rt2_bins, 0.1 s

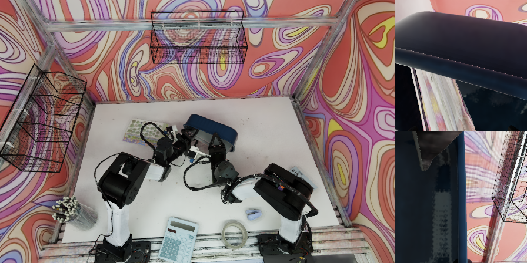R 380 -65 195, 99 0 12, -12 9 99, 6. L 433 9 129, 65 -75 -8, 9 -2 100, 65. Camera -84 30 937, 55 -3 -83, -5 -100 0

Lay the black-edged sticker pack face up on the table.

0 128 128 128 128 128 128 255 129 127 125 133 138 129 93
